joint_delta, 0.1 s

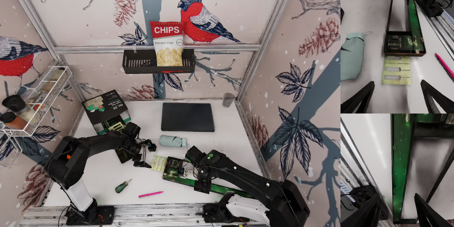R joints 42 64 39 -64 0 -35, 120 -200 73, 2 1 -100, 97 -24 2, 67. L joints -28 101 57 -29 44 68, 251 44 62, -14 -69 -71, -98 21 -1, 89. Camera -131 -52 874, 65 -1 -76, -2 -100 0

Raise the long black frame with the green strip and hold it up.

R502500509476497502499 L499509513476524510500
